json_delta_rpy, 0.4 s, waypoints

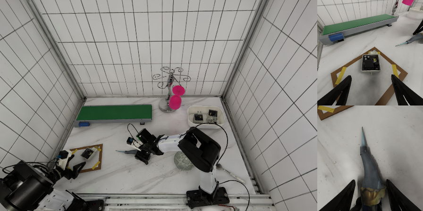R 259 30 25, 22 52 -82, 92 -40 -1, 66. L 230 367 58, 75 -49 -45, -54 -84 1, 87. Camera -135 -68 860, 67 -4 -74, -9 -100 -2

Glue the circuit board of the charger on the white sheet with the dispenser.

{"right": {"position": {"x": 2.2, "y": -1.5, "z": -1.0}, "rotation": {"roll": 0.2, "pitch": -0.1, "yaw": -0.5}, "grip": 0.32}, "left": {"position": {"x": -1.6, "y": 3.3, "z": -3.9}, "rotation": {"roll": 0.6, "pitch": 1.4, "yaw": 0.5}, "grip": 0.94}}
